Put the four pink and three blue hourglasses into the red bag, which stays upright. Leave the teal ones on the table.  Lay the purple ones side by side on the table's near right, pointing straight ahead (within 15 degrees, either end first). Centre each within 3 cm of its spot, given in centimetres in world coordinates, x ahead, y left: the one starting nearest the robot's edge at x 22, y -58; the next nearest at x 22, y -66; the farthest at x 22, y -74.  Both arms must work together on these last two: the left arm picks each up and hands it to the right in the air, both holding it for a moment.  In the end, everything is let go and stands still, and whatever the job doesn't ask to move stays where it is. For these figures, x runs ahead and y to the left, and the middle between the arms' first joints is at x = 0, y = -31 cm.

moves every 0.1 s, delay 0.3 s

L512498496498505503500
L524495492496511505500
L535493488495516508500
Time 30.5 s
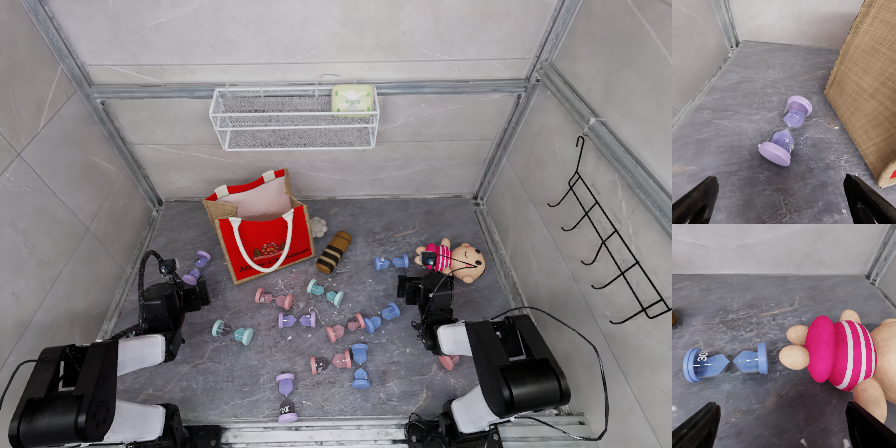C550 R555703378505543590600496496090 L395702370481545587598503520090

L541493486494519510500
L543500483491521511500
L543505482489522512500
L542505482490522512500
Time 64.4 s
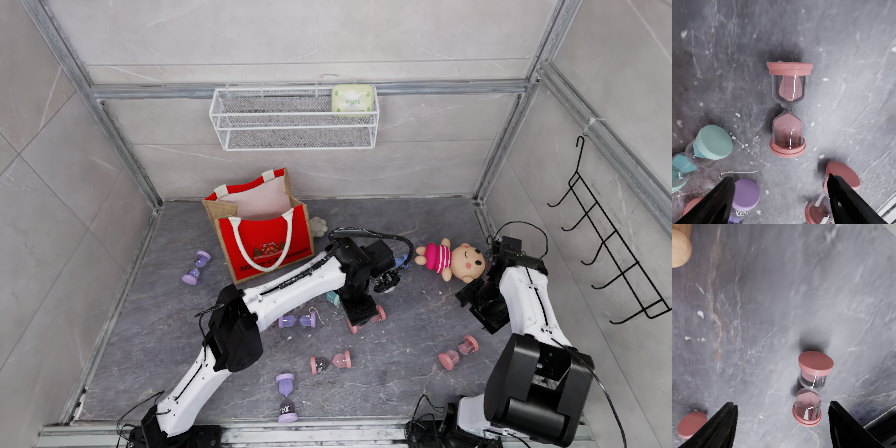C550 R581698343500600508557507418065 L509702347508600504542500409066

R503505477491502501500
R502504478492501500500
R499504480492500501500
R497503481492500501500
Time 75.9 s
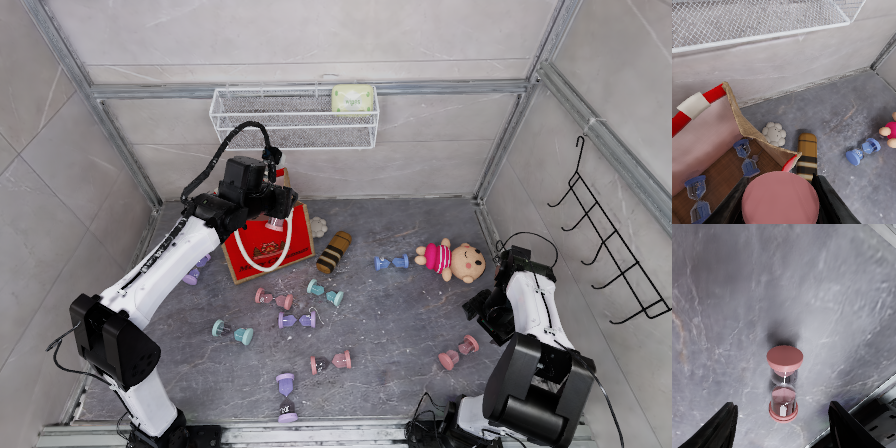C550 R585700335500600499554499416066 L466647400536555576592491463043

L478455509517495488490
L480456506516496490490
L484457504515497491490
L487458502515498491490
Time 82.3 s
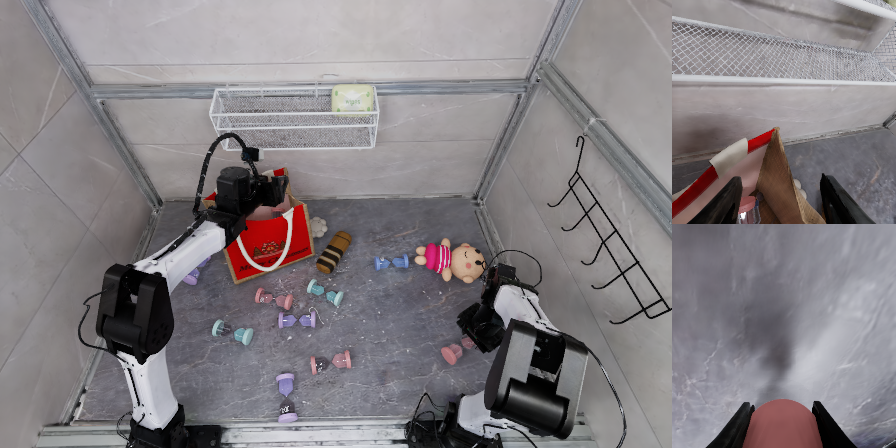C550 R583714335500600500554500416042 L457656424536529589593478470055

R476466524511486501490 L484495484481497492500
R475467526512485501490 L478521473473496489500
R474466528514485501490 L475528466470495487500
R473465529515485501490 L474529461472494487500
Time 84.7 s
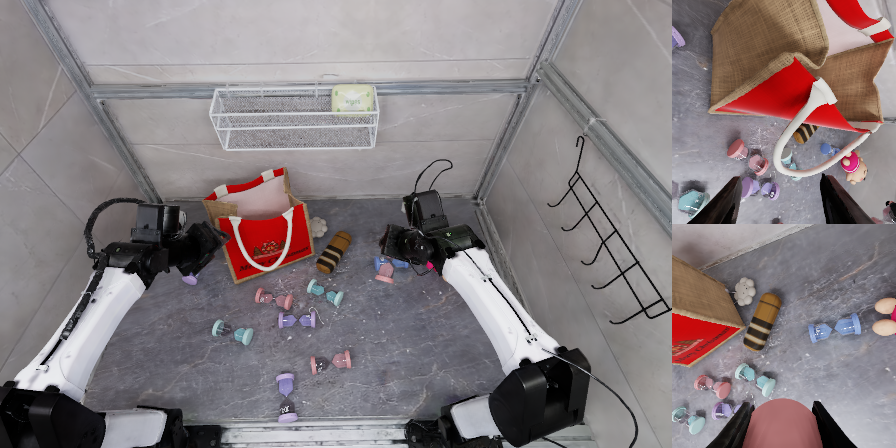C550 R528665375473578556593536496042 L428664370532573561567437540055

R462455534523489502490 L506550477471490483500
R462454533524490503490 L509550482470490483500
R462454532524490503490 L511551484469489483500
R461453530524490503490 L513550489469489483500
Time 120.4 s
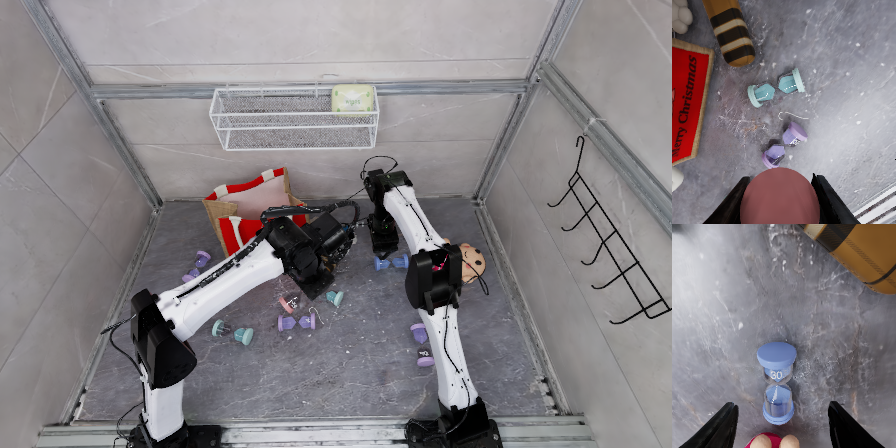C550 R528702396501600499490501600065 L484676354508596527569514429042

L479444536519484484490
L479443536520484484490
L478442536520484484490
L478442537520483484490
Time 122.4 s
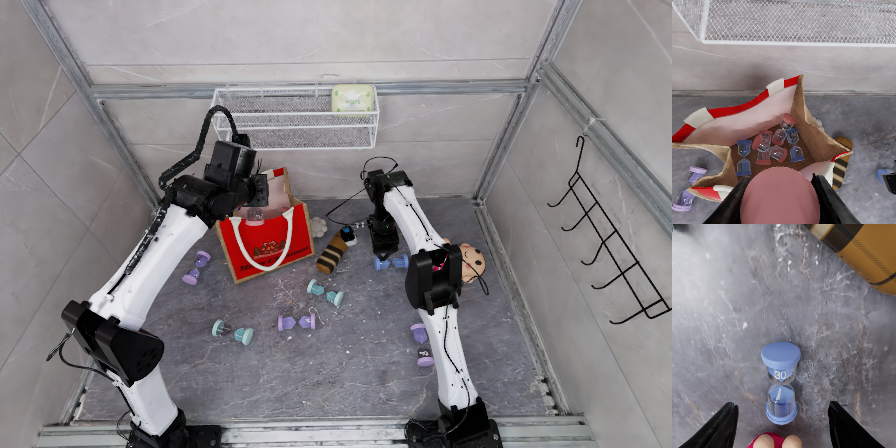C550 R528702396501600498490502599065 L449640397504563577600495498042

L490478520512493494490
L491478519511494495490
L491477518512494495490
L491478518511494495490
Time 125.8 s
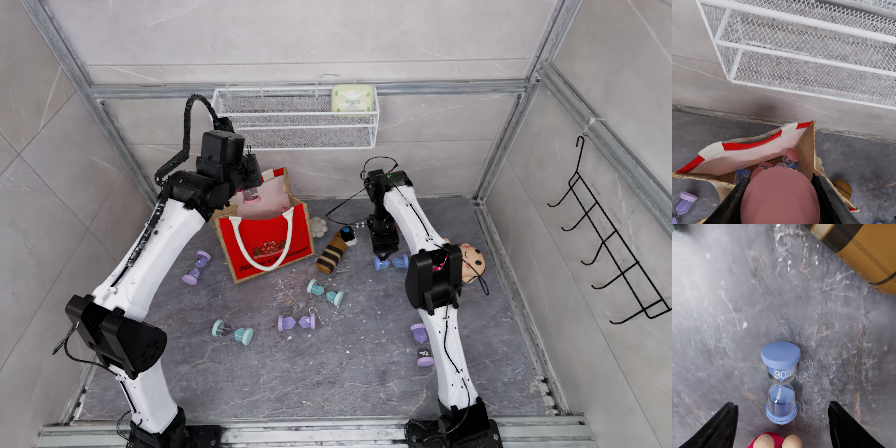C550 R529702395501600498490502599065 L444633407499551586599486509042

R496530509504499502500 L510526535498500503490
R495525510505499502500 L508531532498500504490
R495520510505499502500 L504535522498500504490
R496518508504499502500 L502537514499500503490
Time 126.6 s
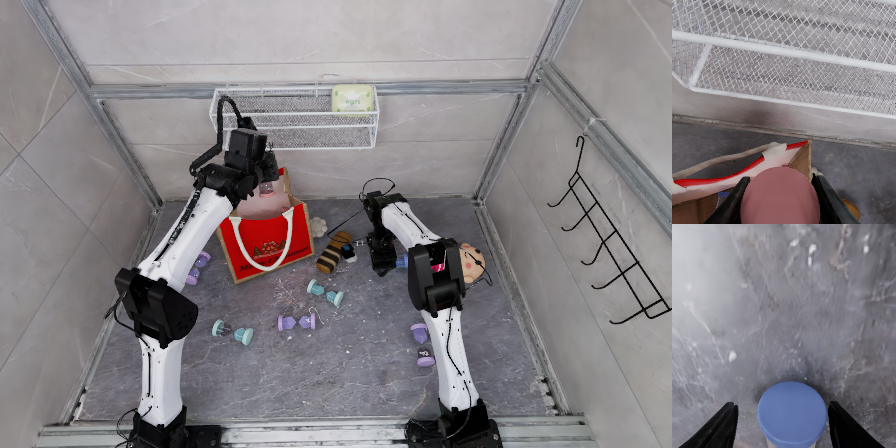C550 R529720393502600497490504599065 L450647423498554584599490509042

R498505501 L500499500507500498490
R498505500 L501498500507500498490
R498504500499499500492 L501499499506500498490
R498504499499499500492 L500500499505500498490
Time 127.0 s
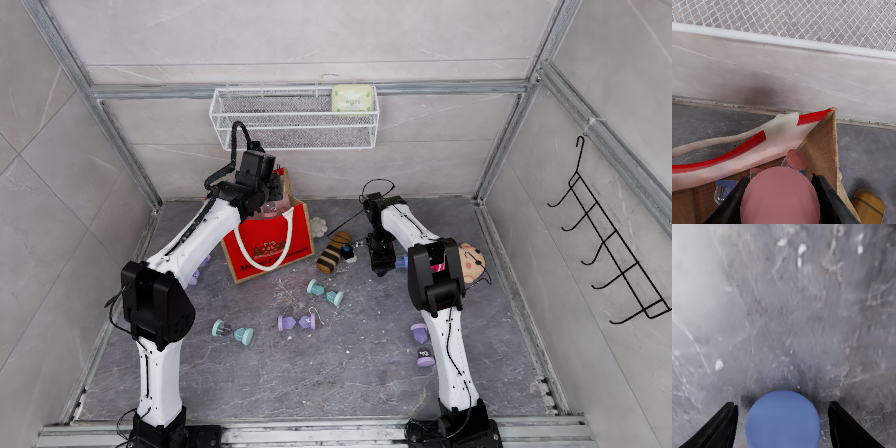C550 R529721395501600499490501599065 L450663422496559581599493510042

R498504499499499500460 L499493499505500498490
R498504499499499500460 L499487500506500498490
R498504499499499500460 L500483499506500498490
R498504499499499500460 L499483499505500498490
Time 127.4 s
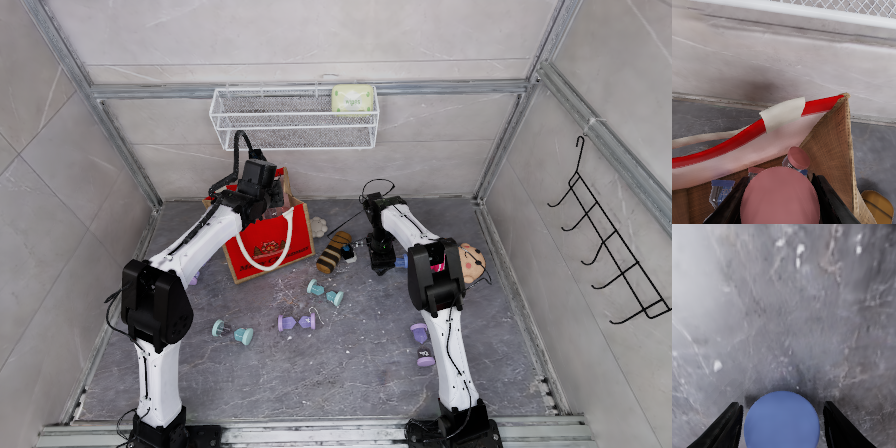C550 R529722395501600499490501599058 L450668422496559581599493510042

R499504499499499500460 L499484498504500498490
R499504500 L498485498504500498490
R500504500 L500487498504500499490
R500489500 L500491499
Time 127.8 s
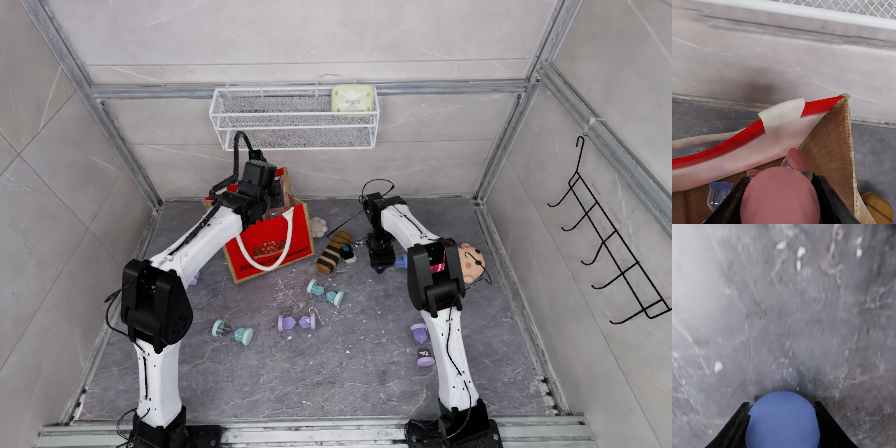C550 R529722395501600499490501599043 L450668423497557582599492510042

R500474500 L500498500
R500474499 L500503501
R498466497500502502490 L500505500499500501514
R497463494500503503490 L500503500499500501514
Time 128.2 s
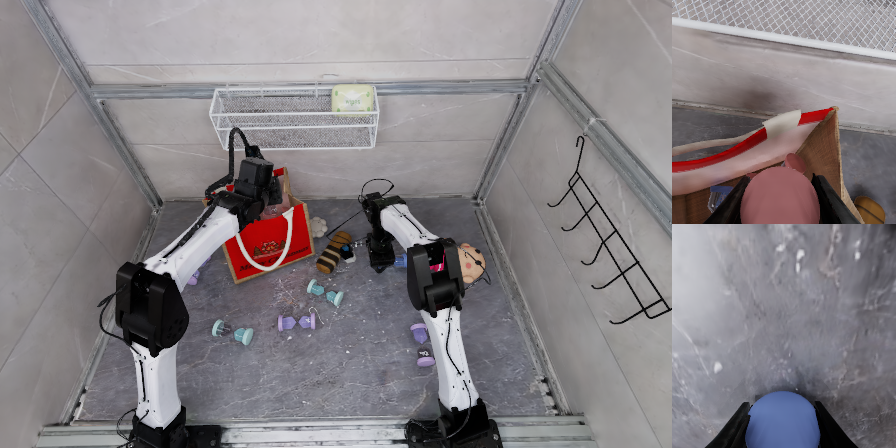C550 R528721395501600499489501599043 L450663422497554584599490510042

R495457495502504504490 L500504500499500500513
R486445500506508509490 L499488501500500500500
R478435503510512514490 L499472502
R472426506513515518490 L498451504502500499500
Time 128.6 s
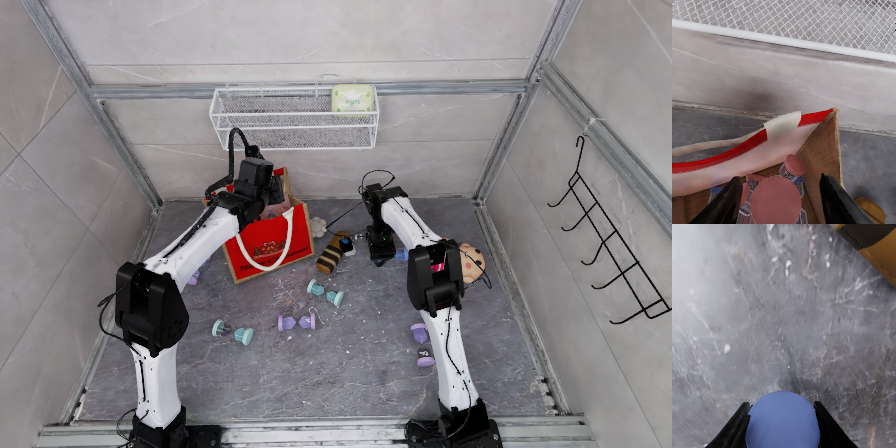C550 R528713396500600500489500599043 L449663422497553584599490510055

R469422507515516521490 L498443505503500499500
R470427508514516522490 L491469500496501502500
R471435508513515522490 L483500497488502506500
R476448509511513518490 L482527498484502508500
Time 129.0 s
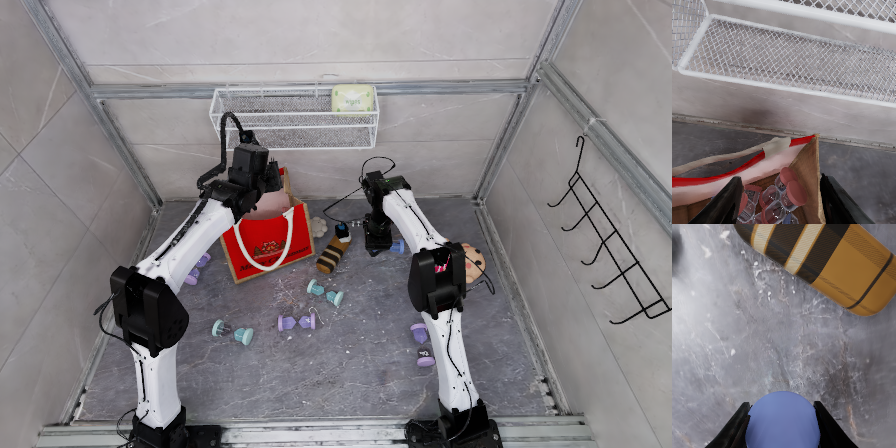C550 R522700398490599507498493600043 L450646423499546589599486509055

R476448510512512519490 L477538495481504508500
R474444511513512520490 L475540491481505507500
R478446511513511519490 L479534491484506506500
R477442510513511520490 L477528487485506505500
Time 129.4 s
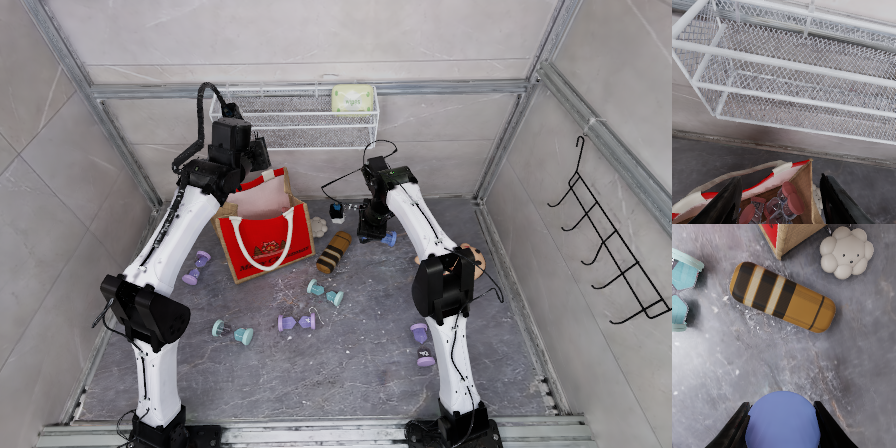C550 R515687399476596517513486598043 L444633422497544590599487509055

R476442510513511521490 L476522481487507504500
R478449509512509519490 L480513481490506502500
R476446510513509520490 L477510479491506502500
R475442511514510522490 L477510480491506501500
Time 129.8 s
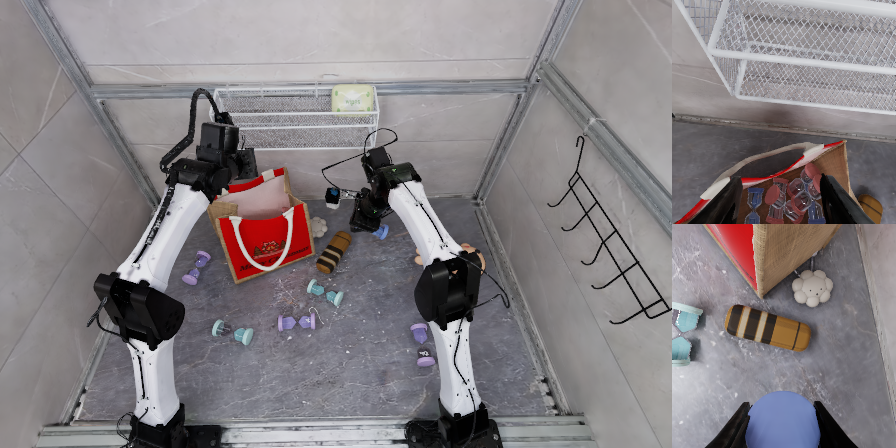C550 R509677402465589528525480595043 L436641421497556583599494508055

R478445511513509520490 L481515482491506501500
R476440511514509521490 L479518481491506501511
R474436512515509523490 L479520479491506501511
R477441510514508521490 L483517481492506500506
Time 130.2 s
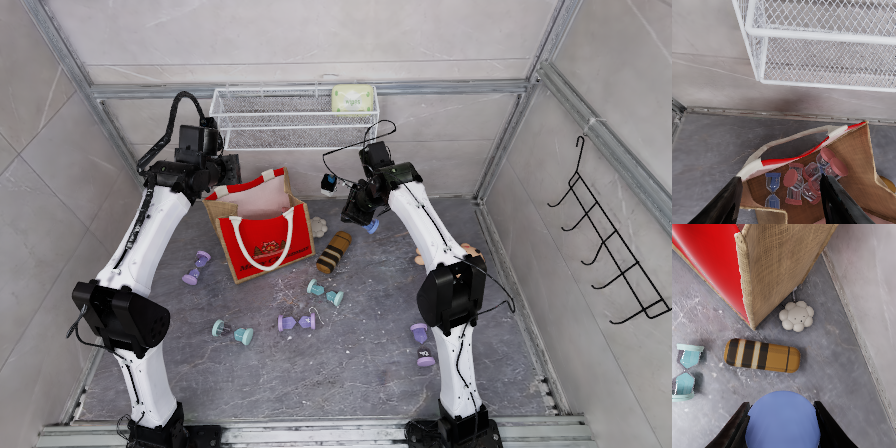C550 R503670404456583535534479592043 L428642416498560580600496506055

R474438509515507522490 L481515481493506500500
R472434509516508523490 L481516479493507500500
R477439508515507521490 L485517481494506500500
R474436507516507522490 L483518481494506500500
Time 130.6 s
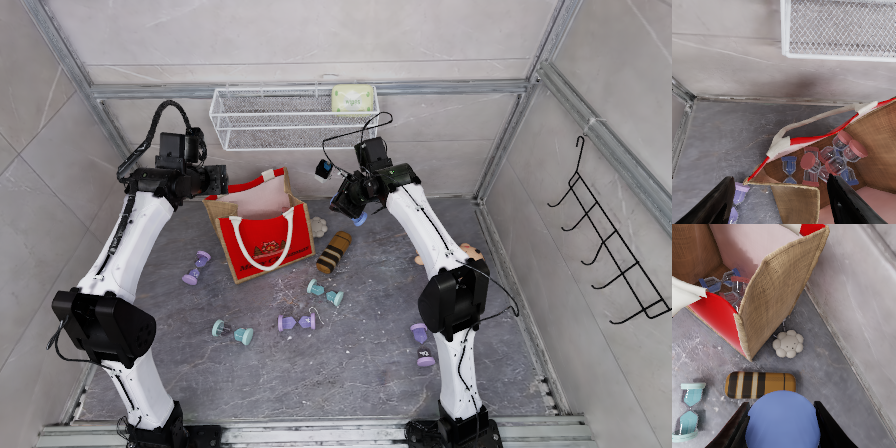C550 R496660406447572545545479586043 L419646410498566575600499504066

R474434507516507523490 L482520480495507499500
R470432506517508525490 L479525477495507499500
R467430505517509526490 L477526476495508499500
R465431502516509528490 L481527478496509499500
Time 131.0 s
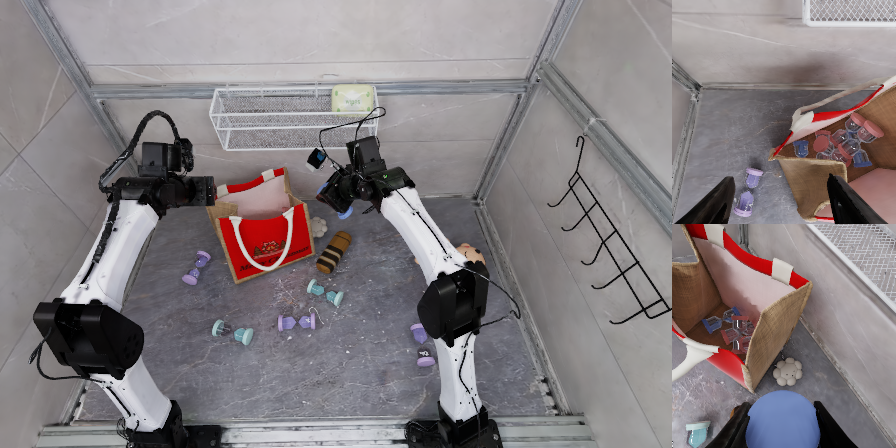C550 R487653408440561553553480582043 L411651403500570571600500501066

R466430502516510529490 L485528481497509499500
R466436500513511531490 L487532482497509499500
R466439498511512532490 L489534483497509499500
R467448497509512532490 L490534484497509499500
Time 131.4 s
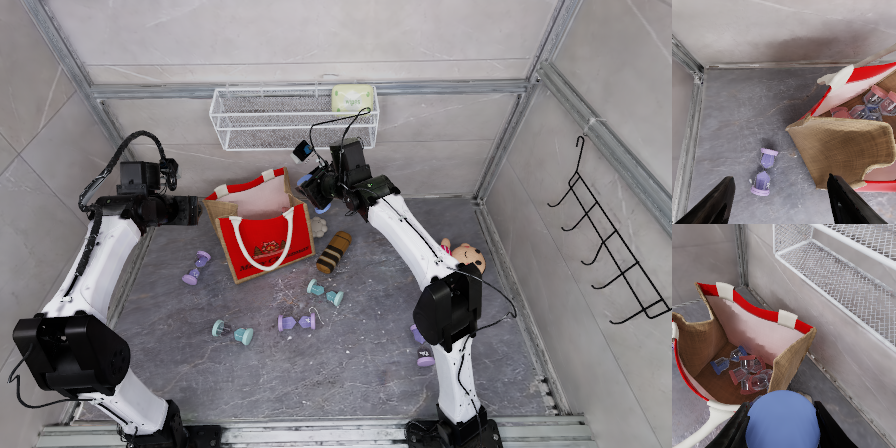C550 R475646408434546559560485578043 L402660394501574567600501497066

R467455496507512531490 L491534485497509499500
R481459500507510525490 L492535485497509499500
R496461505507509519490 L493536485497509498500
R506467509507507514490 L494537485497508498500
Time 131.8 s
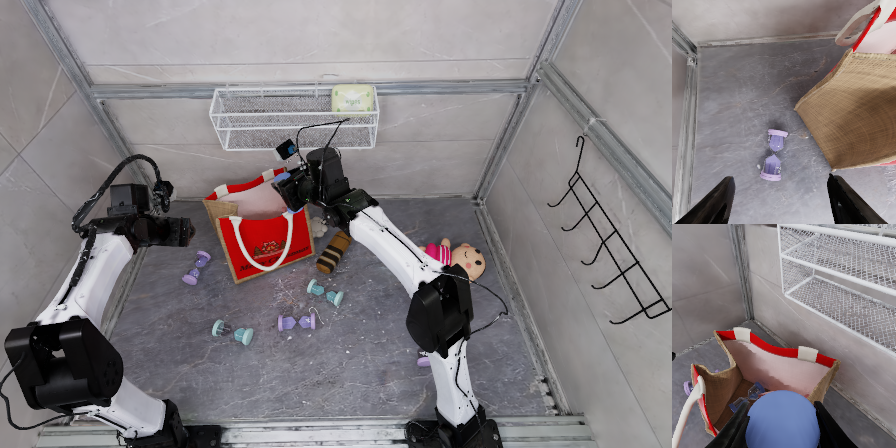C550 R461642405431532565568497573043 L396672387504578563600501492066

R509473510506506510490 L495537486497508498500
R508476508506505509490 L500524491499507498500
R508476507506504508490 L500521492499507498500
R507478506506503507490 L500520493499506497500
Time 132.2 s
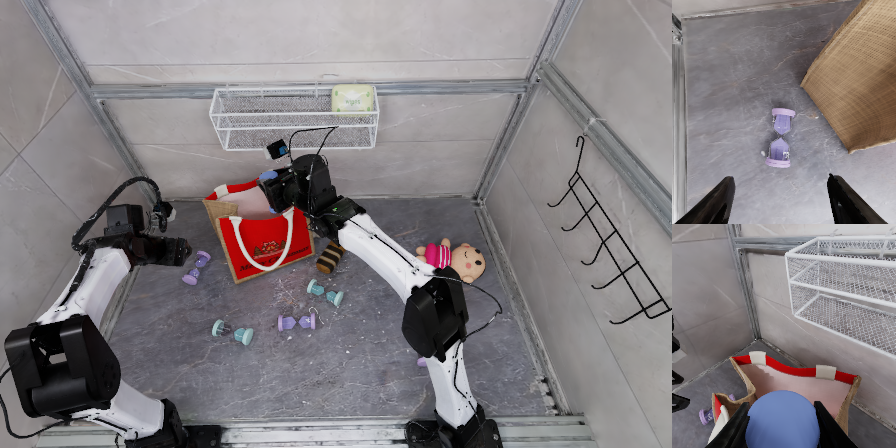C550 R456638403430523568571505571043 L392684381507581558599501487066

R506480505505502505490 L499523491498505497500
R504483502505501504490 L501519492498504497500
R502487499503501503490 L502517494498504497500
R501490497 L503516495498504497500
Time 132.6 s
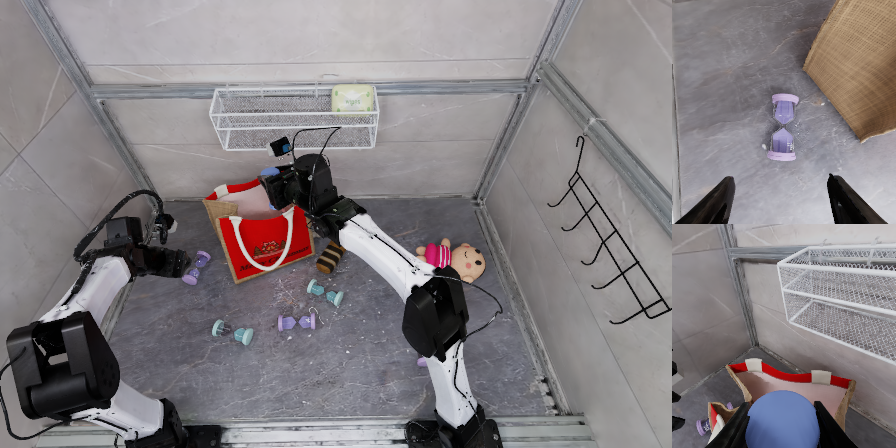C550 R457636405432519571573507568043 L390691378508582557598502483066

R501493497 L502517494498503496500
R500495496 L502517494497503496500
R500495496 L502517494497503496500
R500495496 L503516495497503496500
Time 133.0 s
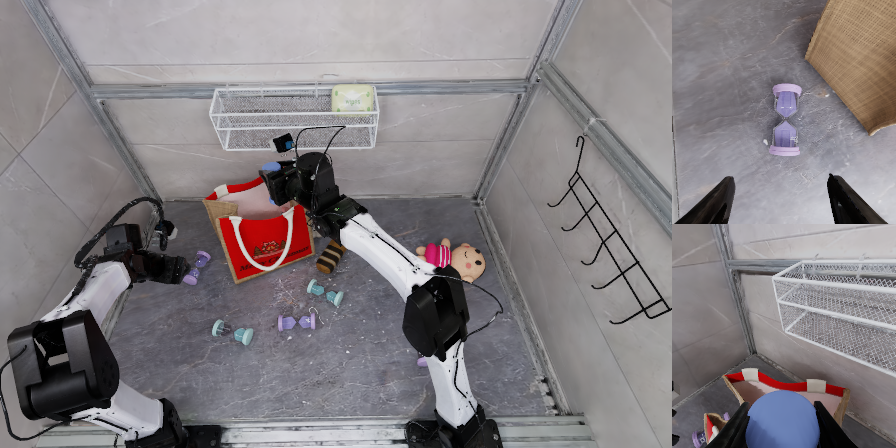C550 R458633406432515572574507567043 L389695377508582556598503481066

R500496497 L504518494496503496500
R500498499 L504518494496503495500
L504516495496502495500
R500503500 L504516495496502495500
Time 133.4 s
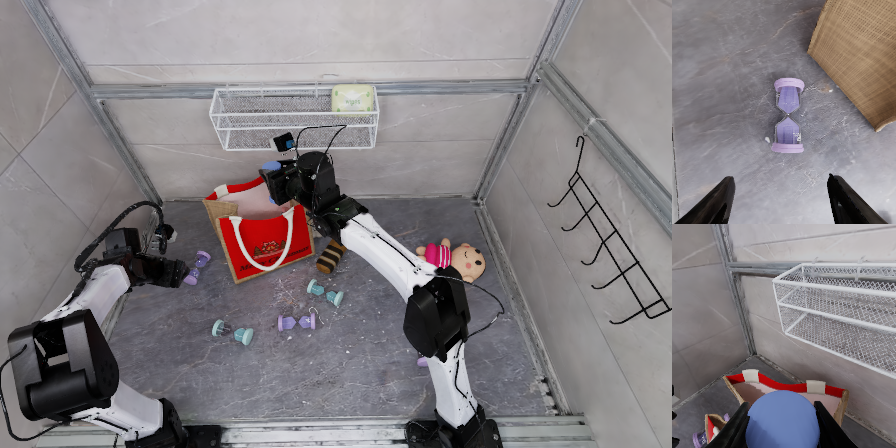C550 R458632406432514572574507567043 L388697376508582556598504480066

R499503500 L506515496496502495500
R499503500 L506515495496502495500
R500503500 L506514495495502495500
R500503501 L506514495495502494500
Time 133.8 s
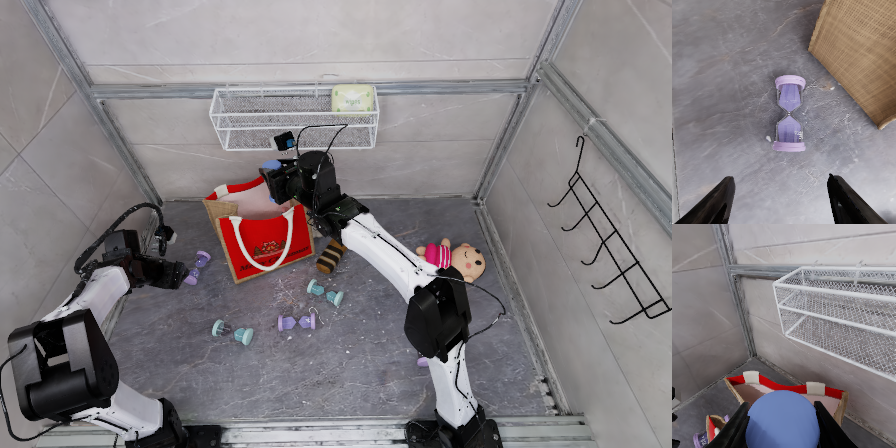C550 R458631406432514572574507567043 L387698375508582557598505479066

R500503501 L505512496496501495500
R500502500 L504508496497501496500
R500502500 L503504496498500498500
L502502497
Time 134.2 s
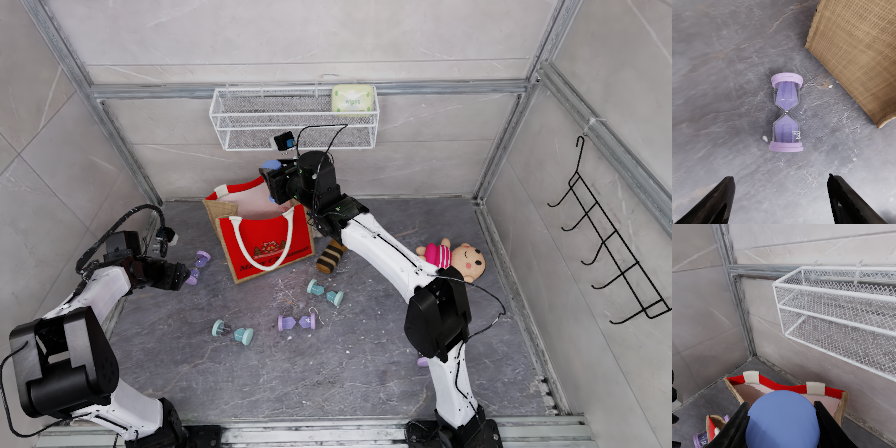C550 R458631406432514572574507567043 L388700375511583555598502478066

L501502497
L501501498
L500501499
hold
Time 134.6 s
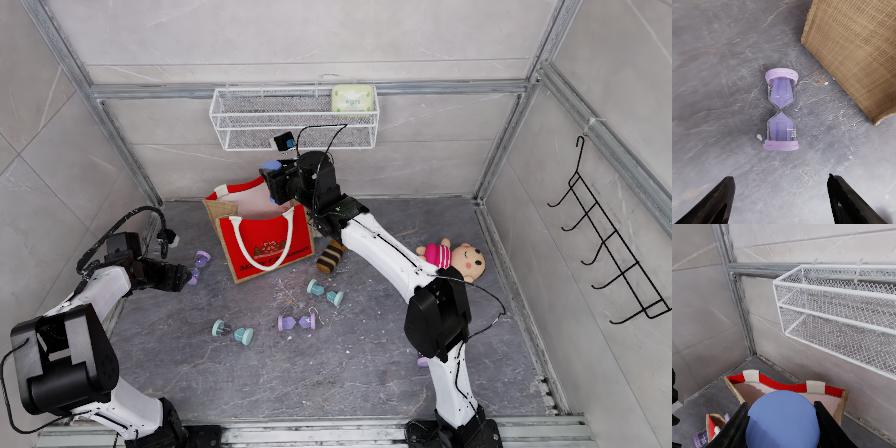C550 R458632406432514572574507567043 L389701375513583554597500477066

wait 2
R493500510
R486499519
R480502529
R476516534
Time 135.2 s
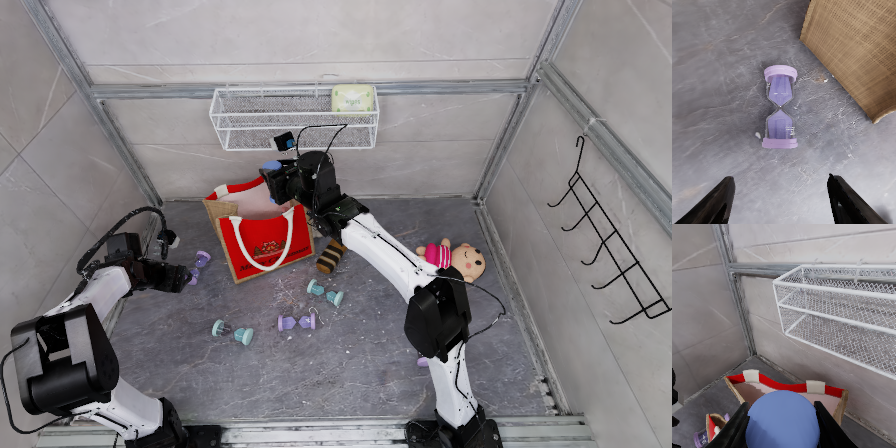C550 R458632406432514572574507567043 L389701374513584553597499477066

R478538532494500496490
R480550530491500494490
R488557521489500491490
R495557514488500490490
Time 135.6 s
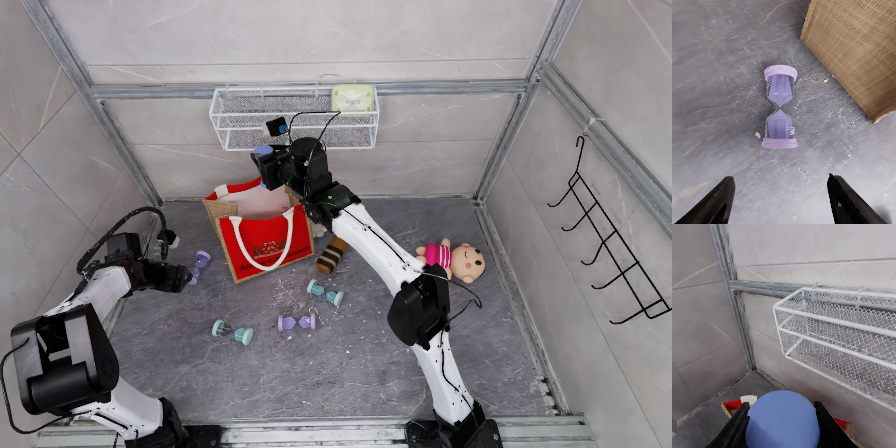C550 R453626413432509573573507568043 L389701374513584553597499478066

R500557508487500490490
R502553507489500491490
R501553509490500491490
R501556509489500490490
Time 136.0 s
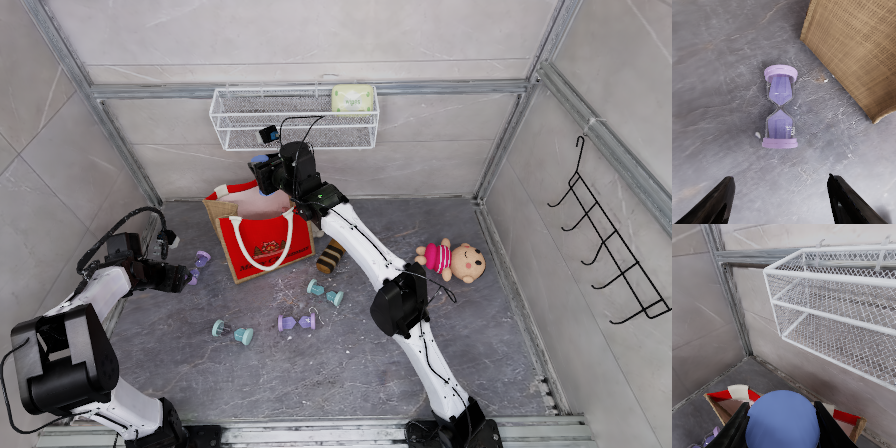C550 R449639418433520572574508567043 L389701374513584553597499478066

R501551509491500491490
R501544508492499492490
R501531506495499495490
R501521506497499497490
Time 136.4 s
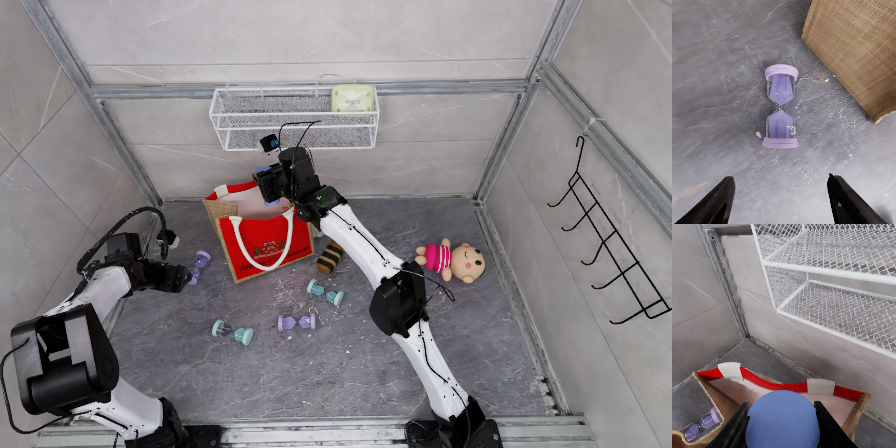C550 R449649418435530570575508566043 L389701374513584553598499478066

R500516506
R500515505
R499515505
R499515506
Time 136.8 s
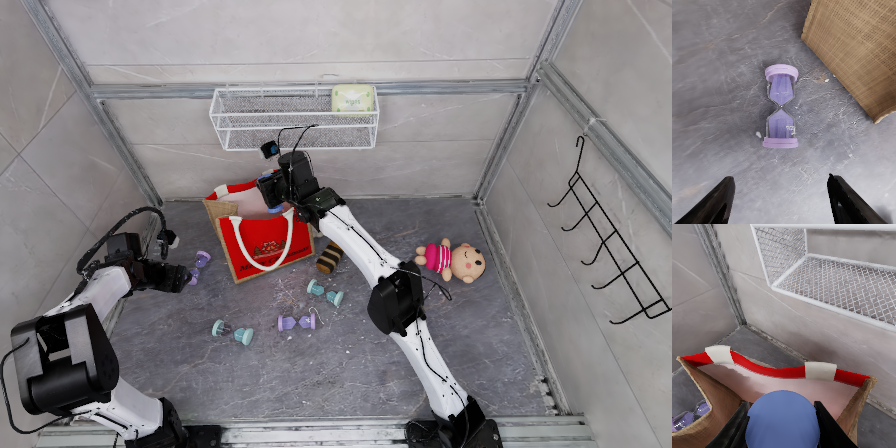C550 R450654419437536568575508565043 L389701374513584553598499478066

R499513505499500498514
R499511503499500498513
R500505501500500499512
hold
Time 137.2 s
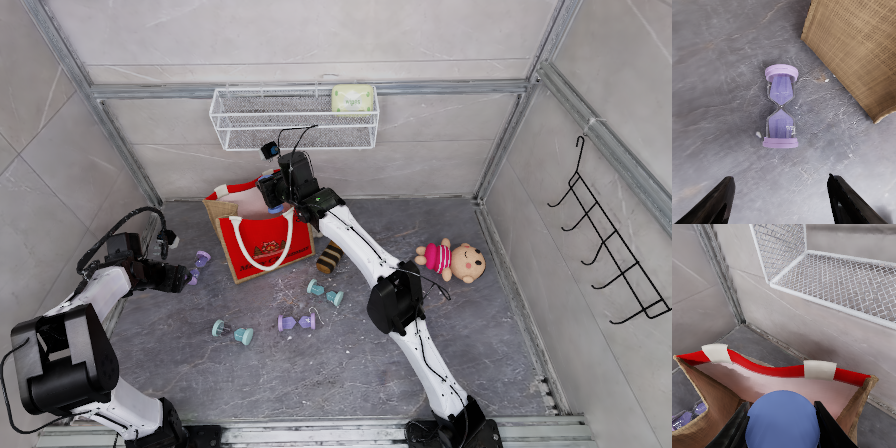C550 R450655419437536568575508565043 L389701374513584553598499478066

hold
hold
R499484498503500503500
R499468497507500507500
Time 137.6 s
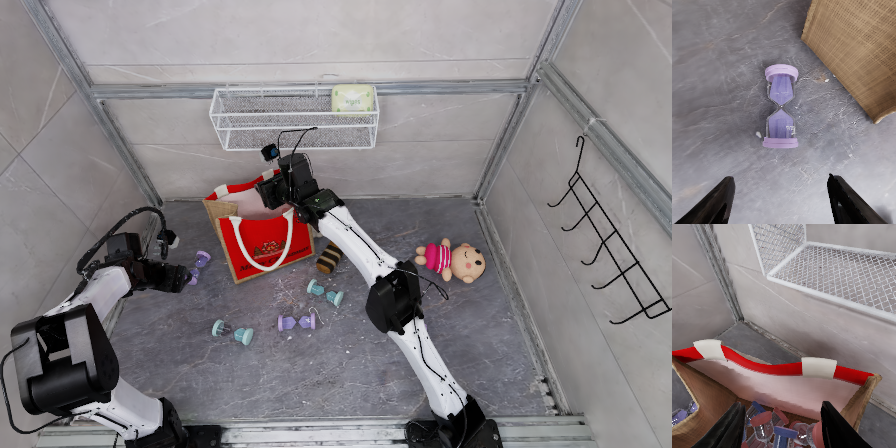C550 R450658420437538568575507565055 L389701374513584553598499478066

R498449495511500510500
R499431493513500512500
R511428485508502509500
R524432478501505505500
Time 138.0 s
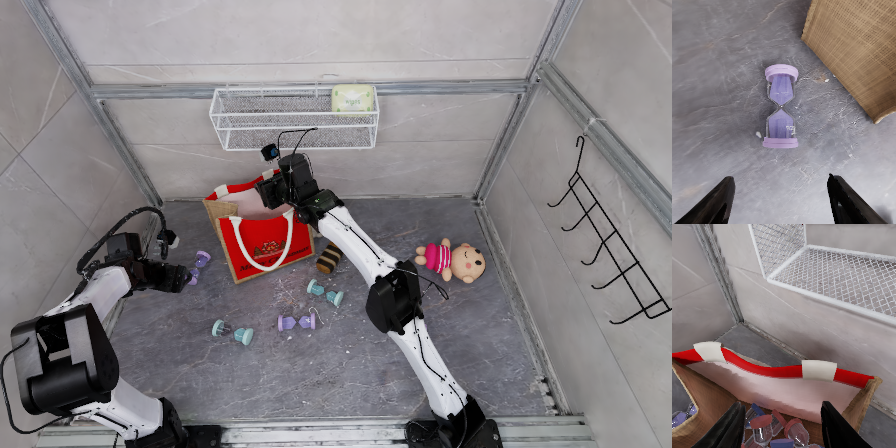C550 R449658421437536569575507566055 L389701374513584553598499478066

R534453472494507501500
R541474470488508498500
R544496472485509495500
R544506475485510494500
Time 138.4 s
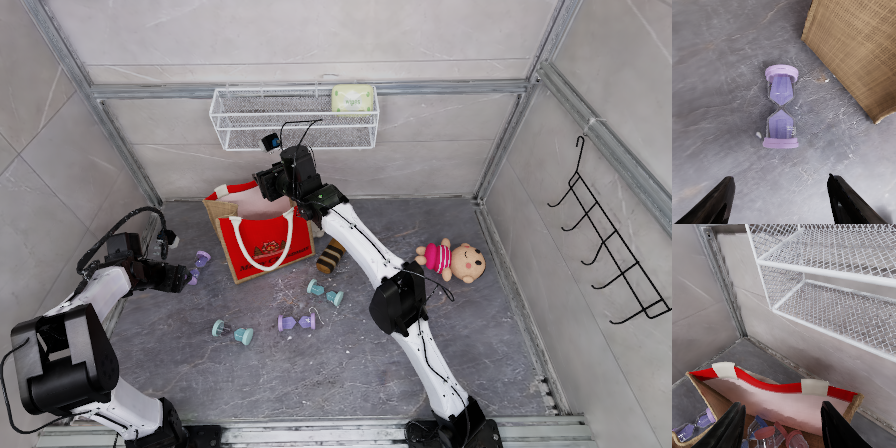C550 R452645418436529571575507565055 L389701374513584553598499478066

R544511475485510494500
R543510472486509495500
R542504470488509496500
R542500470490509497500
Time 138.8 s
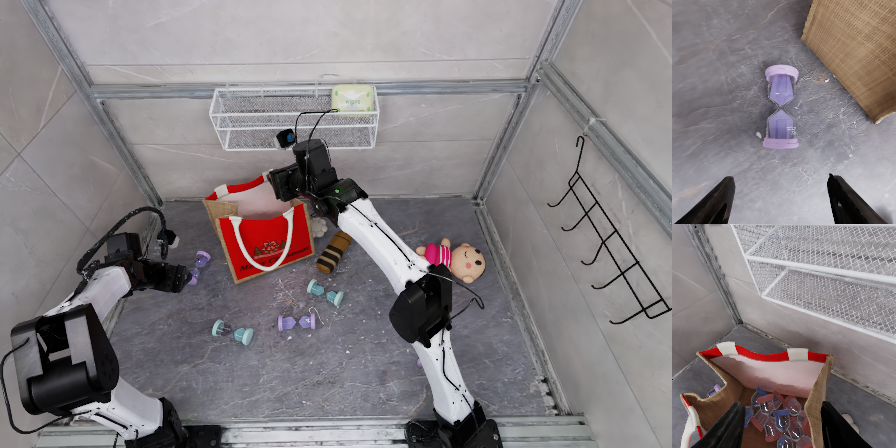C550 R462642411441539571579510560055 L389701374513584553598499478066

R541499470491509497500
R541502470491508497500
R542504470491508496500
R542506469491508496500
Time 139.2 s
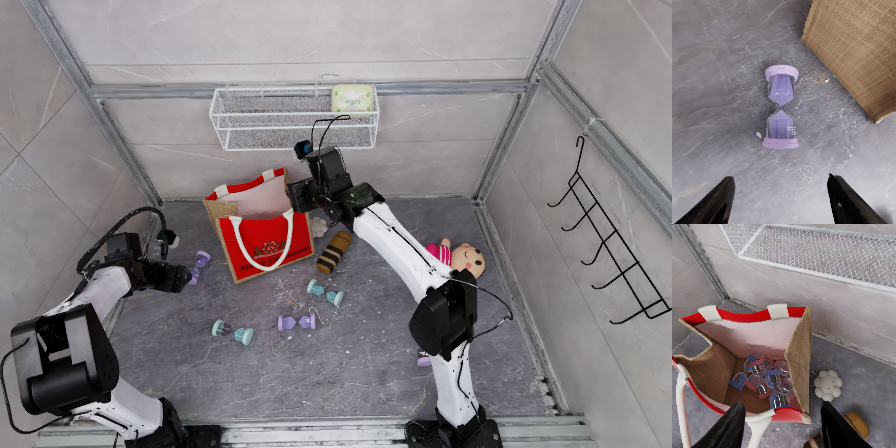C550 R474647404449553568584512553055 L389701374513584553598499478066

R541506469491508496500
R540506468491508497500
R540506468491508497500
R541508468491508496500
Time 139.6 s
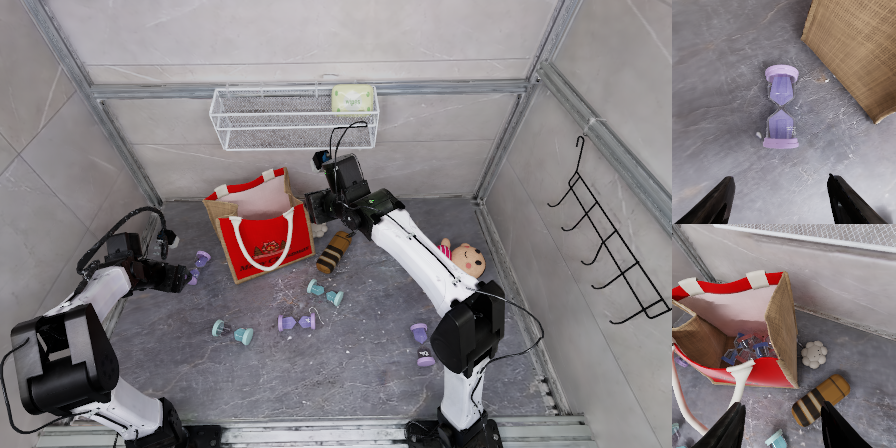C550 R487650394457562566588513546055 L389701374513584553598499478066

R541508468491508496500
R540509468491508496500
R540510467491508496500
R540511467491508496500
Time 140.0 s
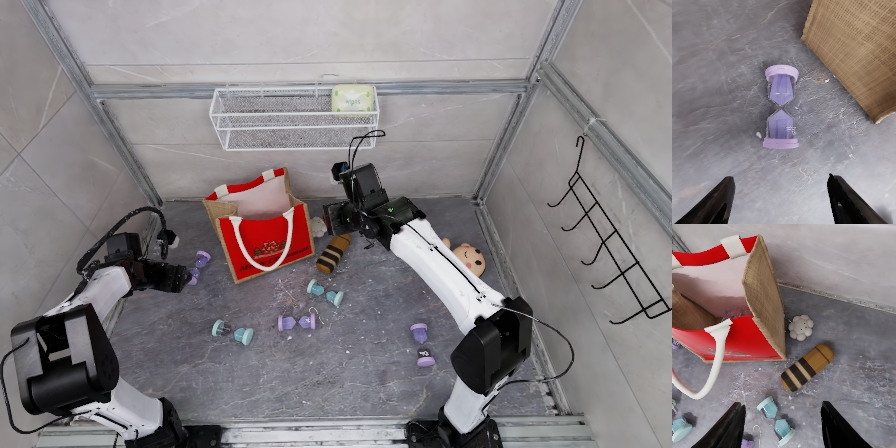C550 R498653386463569562591513540055 L389701374513584553598499478066

R541511466491508496500
R541512467490508496500
R540513466490508495500
R539514466490508495500
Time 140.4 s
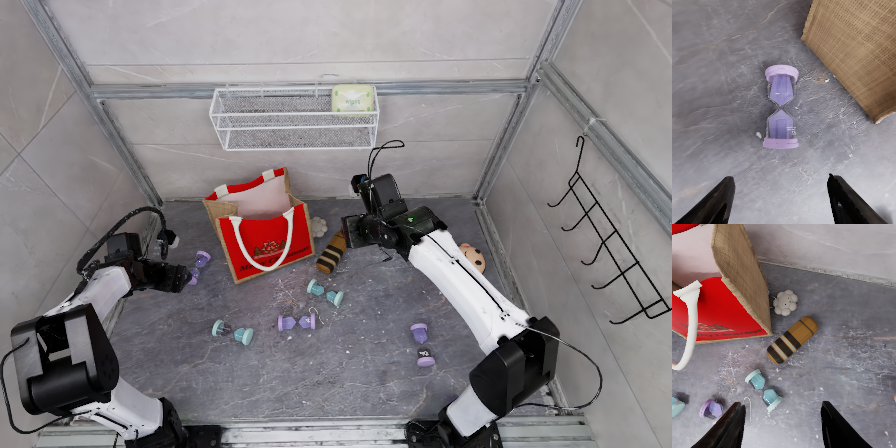C550 R509657378469575559593512534055 L389701374513584553598499478066

R539515464489508495500
R539515464489508495500
R539516464489508495500
R538517463489508494500
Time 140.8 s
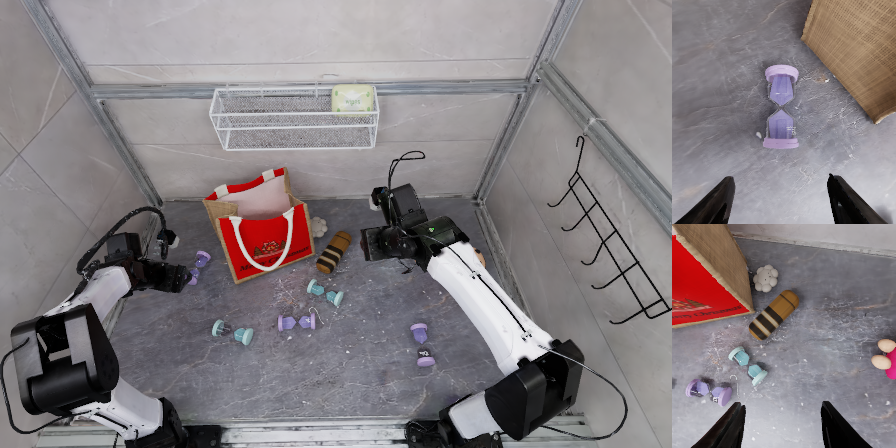C550 R521660370476580554596511527055 L389701374513584553598499478066

R537517462489507494500
R536517462489507494500
R536517461489507494500
R536518461489506494500
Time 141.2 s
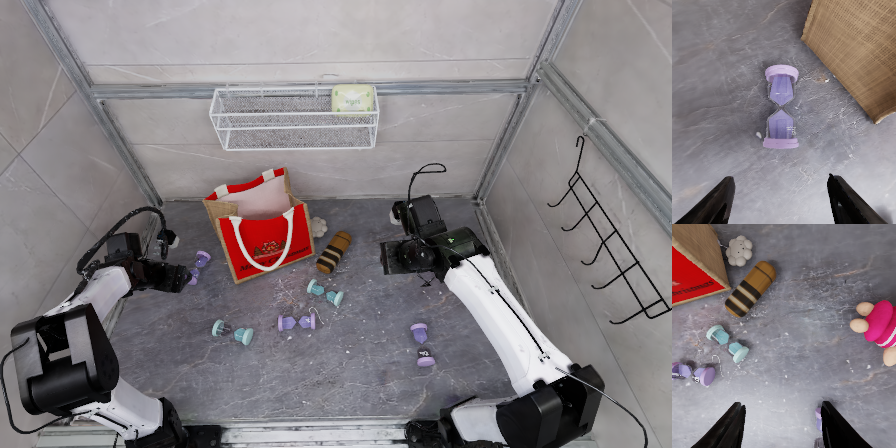C550 R532665362483586549598509518055 L389701374513584553598499478066

R526513469491504495500
R523512471492503495500
R520511473493502495500
R522512472493503495500
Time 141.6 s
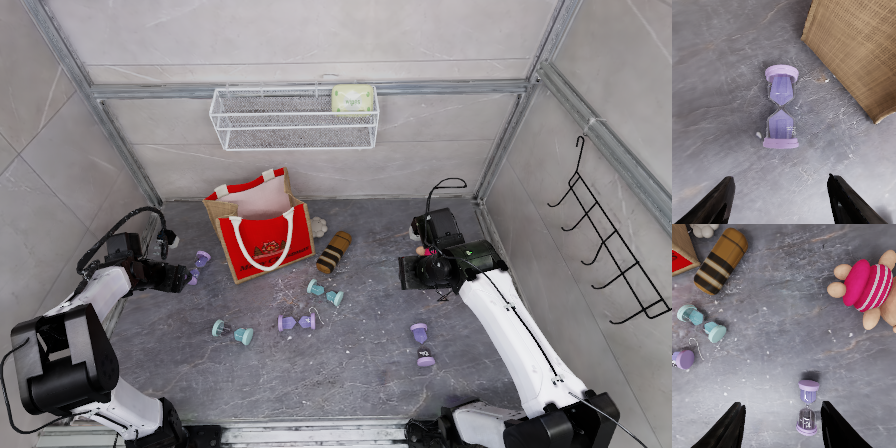C550 R542669354490590543599507510055 L389701374513584553598499478066

R517509476494503496500
R515508479494502496500
R513508481495502496500
R514508481495502496500
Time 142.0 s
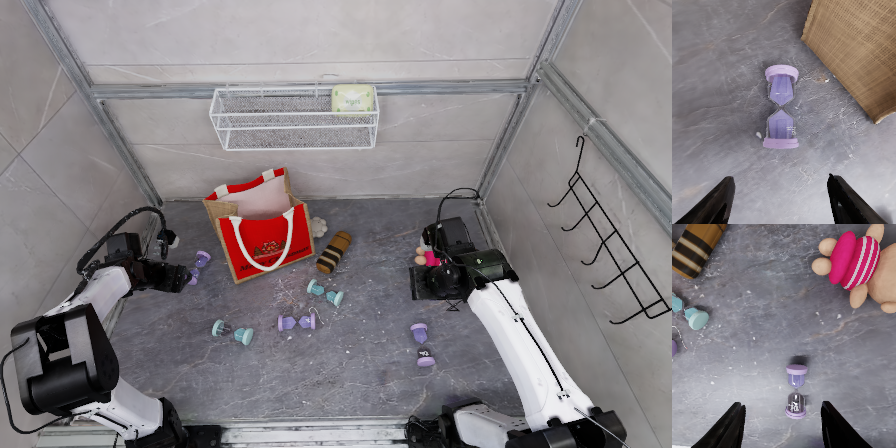C550 R548672348493592539600505507055 L389701374513584553598499478066

R513506481495502496500
R512505482495501497500
R511506482495501497500
R511507482495501497500
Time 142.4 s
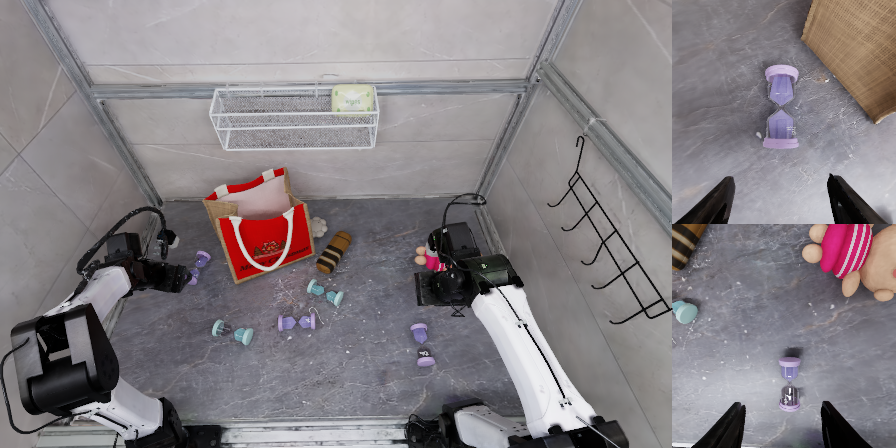C550 R550673346495593537600503505055 L389701374513584553598499478066

R509506482496501497500
R507504485496501497500
R505504487496501498500
R505504488496501498500
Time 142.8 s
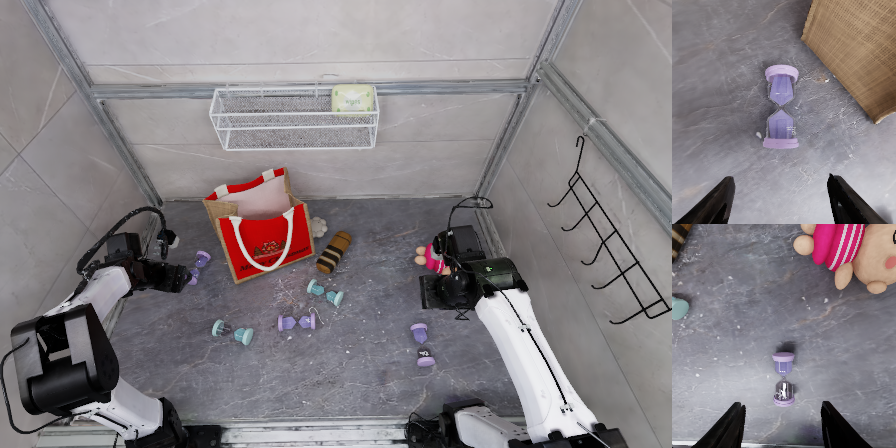C550 R553674344497593536600502503055 L389701374513584553598499478066

R504503489497501498500
R504504489496500498500
R503503490497500498500
R502502493
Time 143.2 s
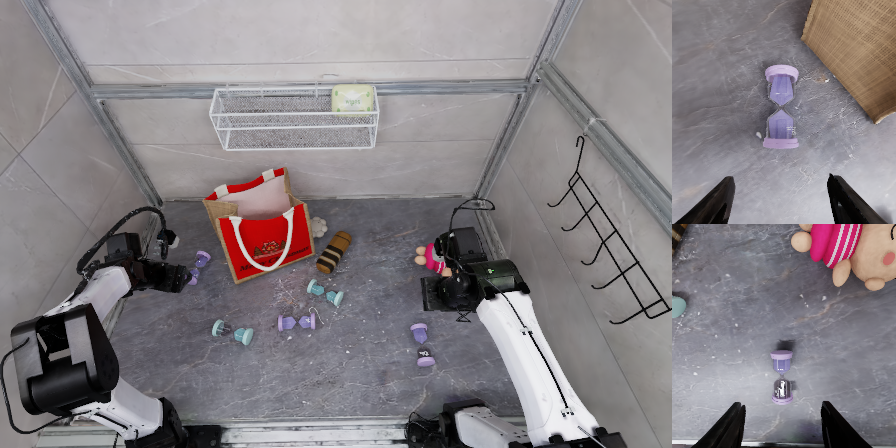C550 R554674343498594535600502503055 L389701374513584553598499478066

R502501496
hold
hold
hold
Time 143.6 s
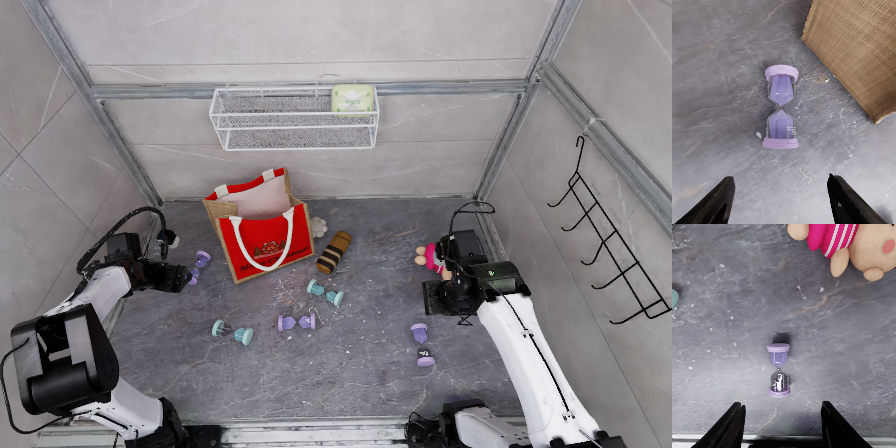C550 R555675341499595533600500503055 L389701374513584553598499478066

hold
R486502505501501508500 L501511503
R473505509502502515500 L502523507
R461506515502503522500 L502533510
R452506520503503526500 L503539513
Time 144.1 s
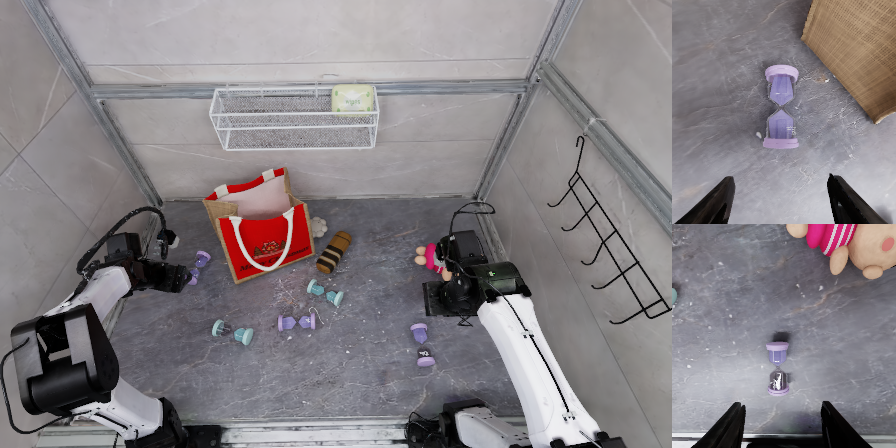C550 R555675340499595532600500503055 L389701374512583554598500478066

R448504523503504529511 L503535513
R446504522502504530511 L502528514
R446501521502504531506 L501522513
R445499520502503532500 L501521512
